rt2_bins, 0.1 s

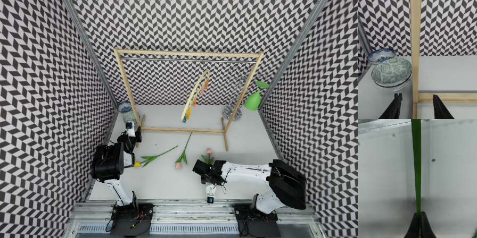R 157 -93 32, 21 -4 -98, 12 99 -2, 3. L 438 345 127, 99 -4 -15, -4 -100 1, 45. Camera -108 72 902, 62 0 -78, 0 -100 0

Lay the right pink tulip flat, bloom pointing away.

0 128 128 126 129 129 129 255 127 128 128 128 128 128 132
